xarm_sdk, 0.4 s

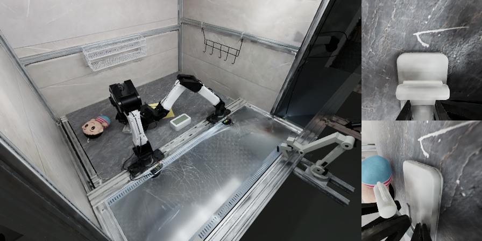R 288 230 20, 61 59 -54, -38 -38 -84, 0. L 319 245 38, 14 -12 -98, -71 -70 -1, 23. Camera -530 511 807, 56 -48 -67, -65 -76 0
right.set_servo_cartesian([288.5, 229.6, 19.8, -122.5, -0.2, -45.9])
right.set_gripper_position(0)
left.set_servo_cartesian([319.2, 244.9, 37.9, -179.2, -10.6, -45.8])
left.set_gripper_position(216)

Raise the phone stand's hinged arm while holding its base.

right.set_servo_cartesian([288.2, 227.2, 14.8, -123.9, -0.5, -45.5])
left.set_servo_cartesian([307.9, 254.6, 55.3, -180.1, -30.5, -45.9])
left.set_gripper_position(0)
